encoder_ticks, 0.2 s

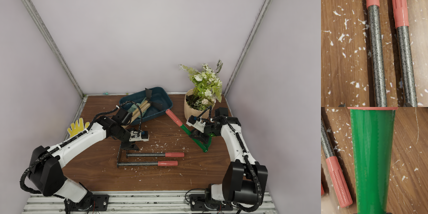R joints -8 80 64 -61 -43 -70, 287 -228 169, 26 66 -71, 92 -39 -2, 22. L joints -34 90 71 -54 24 56, 242 59 142, 0 -50 -87, -100 6 -3, 48. Camera -127 -70 883, 65 1 -76, 0 -100 -1
1959,2961,2775,1351,1556,1257,22,1662,3070,2859,1437,2326,2684,48

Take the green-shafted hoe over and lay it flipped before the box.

1985,2894,2729,1434,1410,1317,0,1696,3068,2879,1422,2454,2746,49
